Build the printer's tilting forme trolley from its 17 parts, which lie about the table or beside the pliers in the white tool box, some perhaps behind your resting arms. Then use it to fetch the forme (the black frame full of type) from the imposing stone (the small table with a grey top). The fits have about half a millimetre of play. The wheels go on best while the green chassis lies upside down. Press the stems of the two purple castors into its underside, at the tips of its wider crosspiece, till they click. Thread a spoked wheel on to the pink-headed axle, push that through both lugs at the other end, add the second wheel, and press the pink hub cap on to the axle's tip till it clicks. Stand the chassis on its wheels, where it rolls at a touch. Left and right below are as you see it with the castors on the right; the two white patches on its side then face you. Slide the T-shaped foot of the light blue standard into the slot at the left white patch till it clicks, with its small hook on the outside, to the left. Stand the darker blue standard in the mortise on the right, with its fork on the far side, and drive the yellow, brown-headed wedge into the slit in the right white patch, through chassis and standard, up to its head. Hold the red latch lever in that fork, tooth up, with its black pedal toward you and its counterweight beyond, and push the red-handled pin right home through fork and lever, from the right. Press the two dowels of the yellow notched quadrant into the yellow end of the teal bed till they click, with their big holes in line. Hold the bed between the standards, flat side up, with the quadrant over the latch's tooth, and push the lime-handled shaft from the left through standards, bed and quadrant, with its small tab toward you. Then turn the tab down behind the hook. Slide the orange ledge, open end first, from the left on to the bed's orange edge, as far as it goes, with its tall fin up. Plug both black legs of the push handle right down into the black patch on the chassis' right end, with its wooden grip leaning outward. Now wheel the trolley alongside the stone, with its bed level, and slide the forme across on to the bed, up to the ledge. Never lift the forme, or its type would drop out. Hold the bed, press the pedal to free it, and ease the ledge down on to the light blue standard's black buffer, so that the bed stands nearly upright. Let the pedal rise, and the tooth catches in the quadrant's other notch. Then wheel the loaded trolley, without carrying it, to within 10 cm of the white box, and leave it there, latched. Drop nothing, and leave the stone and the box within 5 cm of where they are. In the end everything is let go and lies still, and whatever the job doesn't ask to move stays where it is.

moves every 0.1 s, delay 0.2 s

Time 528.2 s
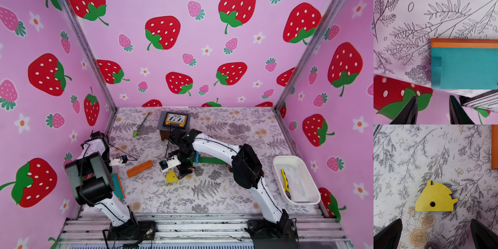C551 R484707342462590477450500586092 L389710337468594486548503412041

R497514496 L502514497
R497517496 L502515496
R498518495 L502516496
R498517496 L502514496
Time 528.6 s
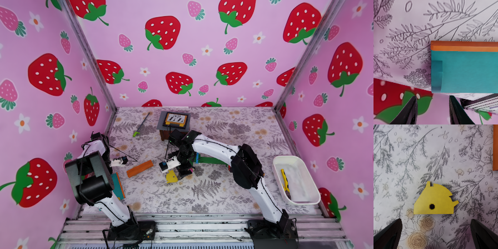C551 R483709342461589478449499586092 L389713337468594486548503412041

R498516495 L502513497
R498516496 L502514497
R498517496 L502515497
R498518495 L502516496
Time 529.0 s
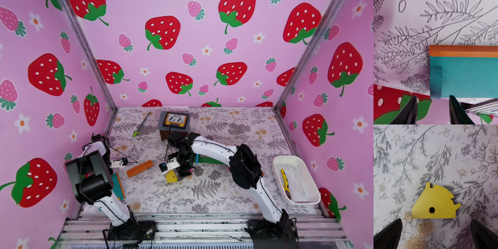C551 R482712342461589478449499586092 L388715336468594486548503412041

R499516495 L502513496
R500513496 L502510497
R500510497 L502507497
R500509497 L503507497
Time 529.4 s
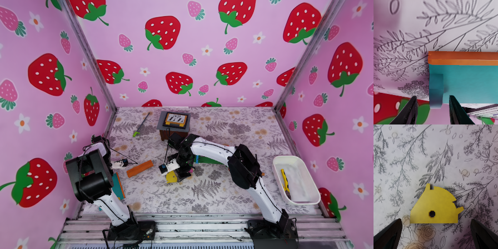C551 R482714341461589477449500586092 L388718336468594486548503412041

R500510497 L504506496
R501510496 L504506496
R501508497 L503505496
R501505498 L502504498
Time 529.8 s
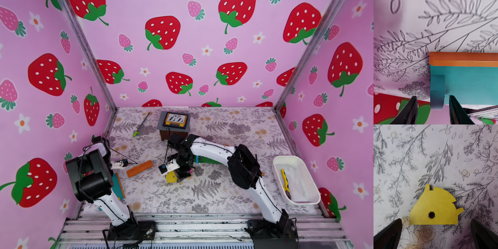C551 R482715341461589477449500586092 L388718336468594486548503412041

R499502500 L501502499
hold
hold
hold
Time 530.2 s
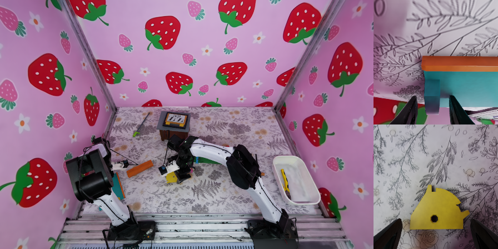C551 R482716340462590477450501586092 L388720335468594486548503412041

R501500500500499500460 L500500500499500500460
R501500500501499500460 L500500500499500500460
R501500500501499500460 L500499500499500500484
R501500500500499500460 L501499500500500500488
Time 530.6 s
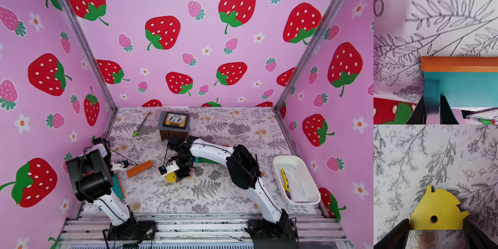C551 R482716340462590477450501586070 L388720335468594486547503412016

R501500500500499500460 L500500500500500500487
R501500500500499500460 L500499500500500500487
R501490500 L501488500
R501480500 L501476500
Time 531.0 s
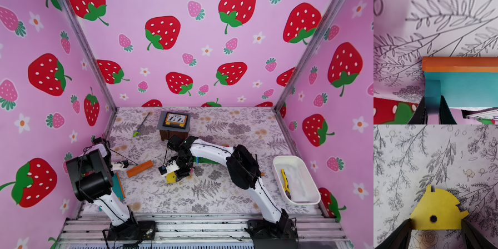C551 R482716340462590477450501586066 L388720335468594485547502412014

R497465498504500502490 L509473499501499497490
R493452495507500505490 L516472500504498494490
R493453495508500506490 L517477499504498494490
R491442492510500509490 L520481497504497493490
R492438491512502511490 L522484498505497492490
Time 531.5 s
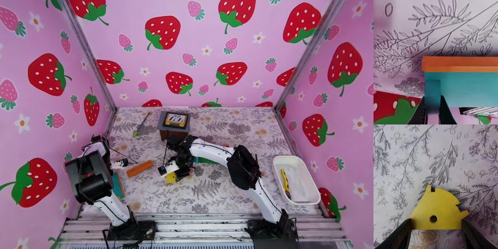C551 R481713339463590478448500586066 L390716335472595485548501412014

R494447493511502510490 L520485499505497493490
R493446492511503511490 L522485498505497492490
R492444493512503513490 L524486496505497491490
R494450494511504512490 L523488496504497492490
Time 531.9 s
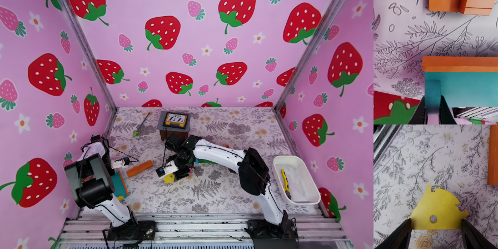C551 R480701334458589485447490584066 L395713334479597487551500414014

R494445492511504514490 L526487494504497491490
R493441492512504516490 L530488492504496489490
R494447493511504515490 L528489492503496489490
R495443492511504516490 L533487491504495487490
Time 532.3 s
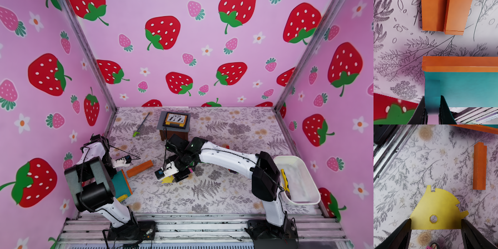C551 R479691330451587492449479583066 L400711334487599491553499415014

R496441491511505517490 L538485490504495485490
R497447493509505516490 L537486490504495486490
R499444491509505518490 L542483488504494483490
R500441491510505519490 L547482487504493480490
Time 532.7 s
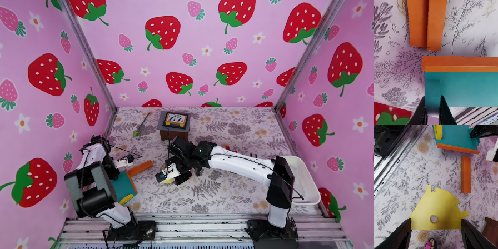C551 R479681325443582500452467581066 L408709332498600494556496417014

R500446492509505517490 L544483487504493481490
R501442490509505519490 L547480486503493479490
R503441489508505521490 L550479486503492478490
R505447491507505519490 L546480487502493480490
